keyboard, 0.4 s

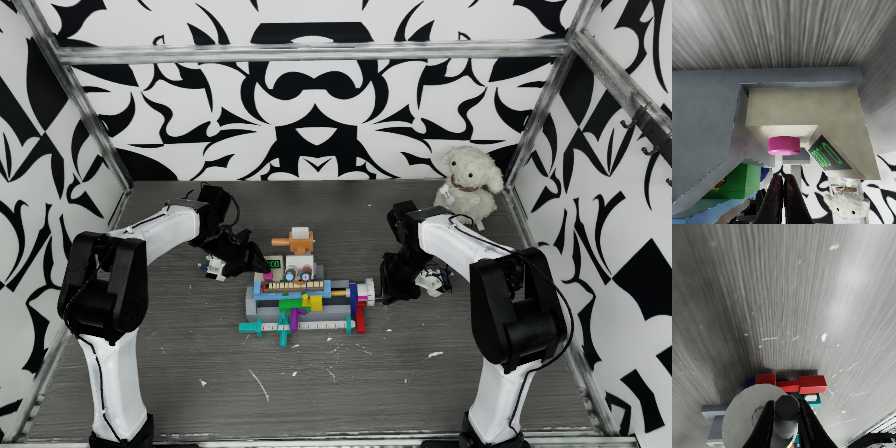R 112 785 446, -27 96 -7, 5 -6 -100, 16. L -168 787 521, 64 77 0, 0 0 100, 0. Camera 861, 0 77 64, 100 0 0

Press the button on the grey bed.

R> r2 w6 x5
